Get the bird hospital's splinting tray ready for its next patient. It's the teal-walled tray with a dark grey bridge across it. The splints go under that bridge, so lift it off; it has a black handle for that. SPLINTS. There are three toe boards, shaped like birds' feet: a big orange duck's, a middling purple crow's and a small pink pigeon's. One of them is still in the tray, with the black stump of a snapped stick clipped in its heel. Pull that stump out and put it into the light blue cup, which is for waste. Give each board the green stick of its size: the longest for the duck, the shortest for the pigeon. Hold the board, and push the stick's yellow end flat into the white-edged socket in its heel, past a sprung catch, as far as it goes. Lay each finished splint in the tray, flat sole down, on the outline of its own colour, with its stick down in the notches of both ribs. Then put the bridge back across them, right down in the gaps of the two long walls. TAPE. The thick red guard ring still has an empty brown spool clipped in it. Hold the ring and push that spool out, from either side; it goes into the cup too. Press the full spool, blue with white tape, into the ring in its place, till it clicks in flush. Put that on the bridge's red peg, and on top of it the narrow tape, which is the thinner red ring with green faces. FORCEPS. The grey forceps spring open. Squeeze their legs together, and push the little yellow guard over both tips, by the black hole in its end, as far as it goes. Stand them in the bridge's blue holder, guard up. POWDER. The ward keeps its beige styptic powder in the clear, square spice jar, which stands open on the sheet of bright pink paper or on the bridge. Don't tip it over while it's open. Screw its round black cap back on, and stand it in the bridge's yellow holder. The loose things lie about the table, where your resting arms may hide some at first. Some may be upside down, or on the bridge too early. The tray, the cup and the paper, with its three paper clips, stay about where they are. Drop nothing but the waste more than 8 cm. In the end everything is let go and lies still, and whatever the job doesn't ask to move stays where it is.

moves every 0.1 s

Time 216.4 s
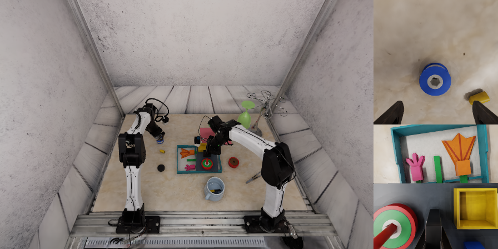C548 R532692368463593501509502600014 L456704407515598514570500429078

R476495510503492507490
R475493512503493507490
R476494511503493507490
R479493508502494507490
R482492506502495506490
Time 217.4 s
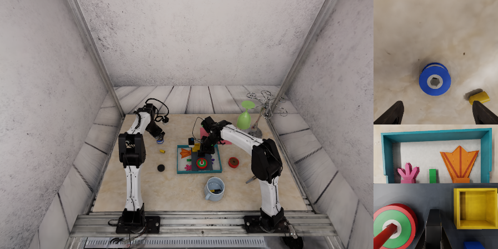C548 R524699373462593499500501600014 L456704407515598514570500429078

R486489504501497506490
R488487503501497506490
R490484504501498506490
R490484503501498506490
R491485502501498506490
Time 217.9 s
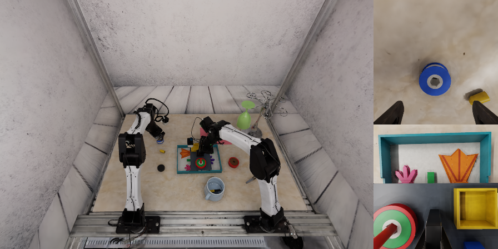C548 R523699373462592499499501600014 L456704407515598514570500429078

R492486501501498506490
R493488501501498505490
R495490500500499504490
R497492500
R500495500
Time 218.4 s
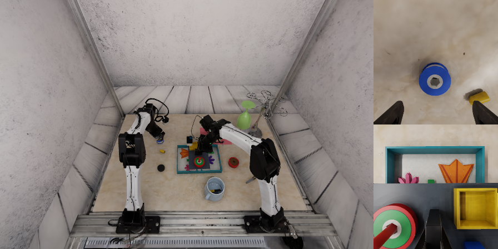C548 R521696374457590498497500600014 L456704407515598514570500429078

R502498499
R502498500
R502498500
R502498501
R501498501
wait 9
R500501500
R500504501
R501508501502500500490
R501510501
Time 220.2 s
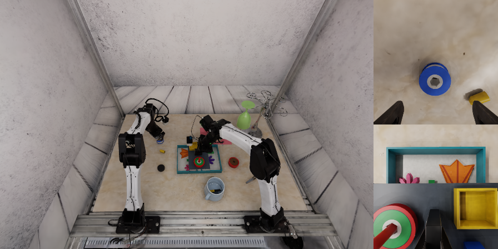C548 R521697374457590498497500600014 L456704407515598514570500429078

R501513500
R502513500
R502513501
R502513501502501499490
R502511501
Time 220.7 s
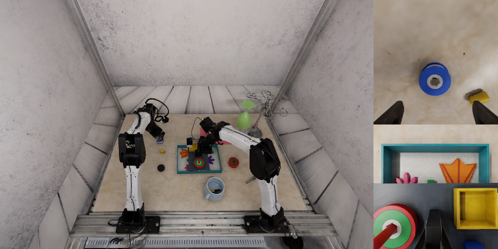C548 R520700374457590499496500600014 L456704407515598514570500429078

R502509500
R503506501
R503506501
R504506500
R504505500
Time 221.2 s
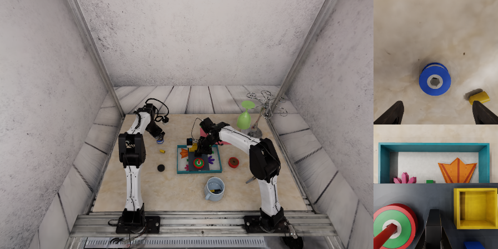C548 R521701374457590499497499600014 L456704407515598514570500429078

R504504500
R502501501
hold
hold
hold
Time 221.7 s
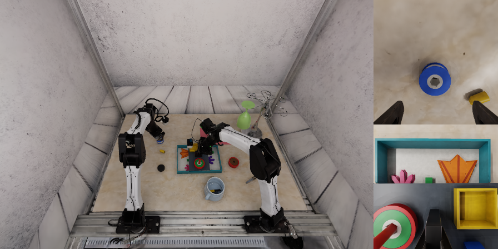C548 R521702374457590501497498600014 L456704407515598514570500429078

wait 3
R500502499
R500504500
R500506500499500499490
R500507500
R500508500
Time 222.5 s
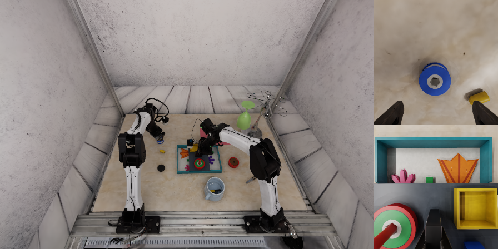C548 R521702374458591500497498600014 L456704407515598514570500429078

R500508500
R500509500
R499508500
R499508501
R500507500
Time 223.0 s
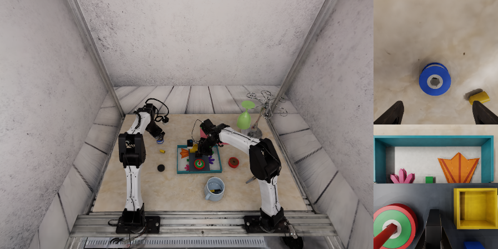C548 R521703374458591501497498600014 L456704407515598514570500429078

R500506500
R500506500
R500506500
R500506500
R500505500
R500506500
R500505500
R500505500
R500505500
R500505500
R500504500
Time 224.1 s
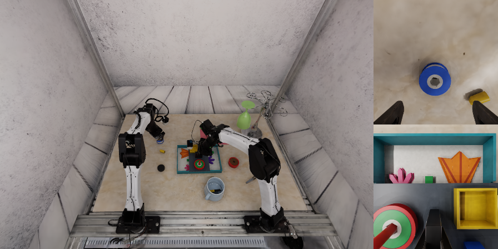C548 R521704374458591500497499600014 L456704407515598514570500429078

hold
hold
hold
R500500500500500501517
R500500500500500501517
R500500500500500501514
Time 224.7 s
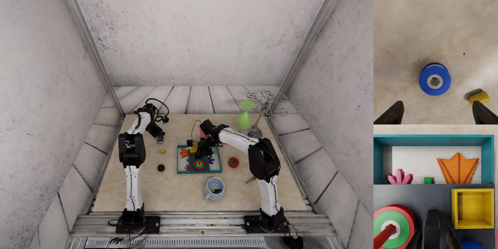C548 R521704374457590501498498600029 L456704407515598514570500429078

R500501498
R501501497
R501501497
R501501497498499500512
R501501497498499500512
